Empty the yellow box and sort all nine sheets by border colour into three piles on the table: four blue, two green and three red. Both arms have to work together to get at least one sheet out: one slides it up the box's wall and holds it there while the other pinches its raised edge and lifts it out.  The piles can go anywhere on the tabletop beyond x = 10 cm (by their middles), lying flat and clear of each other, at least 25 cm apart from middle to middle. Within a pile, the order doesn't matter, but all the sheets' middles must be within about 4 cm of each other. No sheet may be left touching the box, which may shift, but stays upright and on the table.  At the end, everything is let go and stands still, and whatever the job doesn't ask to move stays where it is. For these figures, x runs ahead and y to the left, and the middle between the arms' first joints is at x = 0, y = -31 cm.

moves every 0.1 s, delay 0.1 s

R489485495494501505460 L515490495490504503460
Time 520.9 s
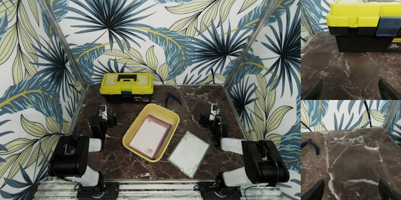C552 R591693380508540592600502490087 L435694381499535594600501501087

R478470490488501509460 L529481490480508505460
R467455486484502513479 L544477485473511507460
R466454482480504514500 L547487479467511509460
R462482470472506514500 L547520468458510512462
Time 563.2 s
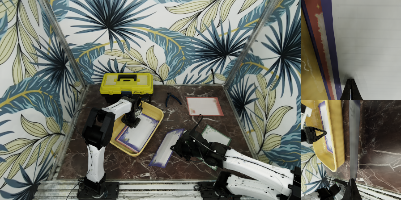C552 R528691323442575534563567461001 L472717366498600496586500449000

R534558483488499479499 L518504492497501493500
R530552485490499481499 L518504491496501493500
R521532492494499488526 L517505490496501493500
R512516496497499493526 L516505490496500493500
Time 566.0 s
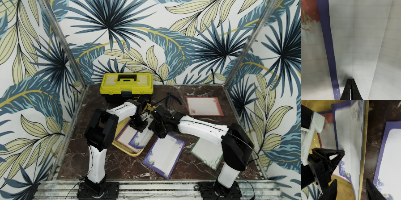C552 R503695351460588525575547454046 L488716358518598488584478450000

R502509498497499497500 L502507494
R502506498 L502507494
R502502498 L502507494
L502507494
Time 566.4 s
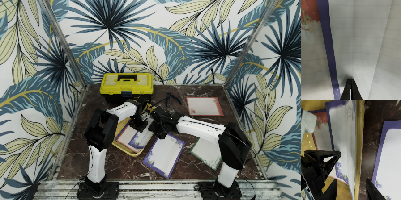C552 R504698350462590523576544453046 L488716358519598488584478450000

R500498500 L502507494
R500498501 L502507494
R499497502 L502507494
R499497502 L502507494
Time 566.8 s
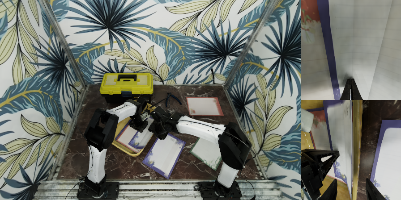C552 R504699349463590522577543453046 L488716358519598488584478450000

R498497502 L502507494
R499498501 L501507494
R499499501 L502507494
L502507494
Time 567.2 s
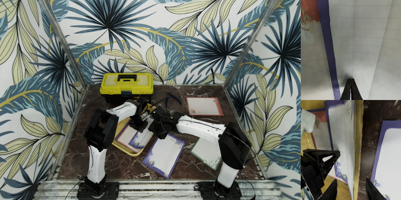C552 R504698350462590522577544453046 L488716358519598488584478450000

L501507494
R499499501501500501460 L501507494
R499499501501500501460 L502507494
R499499501501500501475 L502507494
L501507494
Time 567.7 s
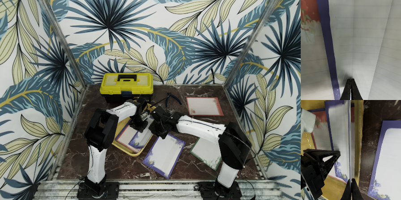C552 R504698350462590522577544453002 L488717358519598488584478450000

L501507494
L501507494
L501507494
L501507494
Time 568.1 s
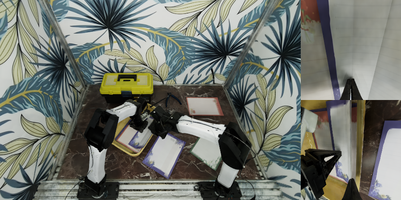C552 R504698350461589523577545454000 L488717358519598488584478450000

L501507494
R502501499 L501507494
R502501499 L501507494
R502501499 L501507494
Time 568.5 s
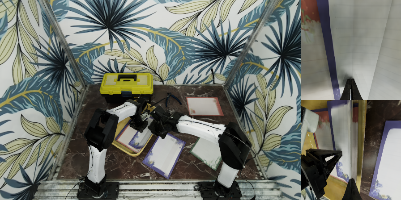C552 R503698350461589523576545454000 L488717358519597488584478450000

R502500499 L501507494
L498493496498501502500
L495479498499501503500
R504487498 L490470503501501506500
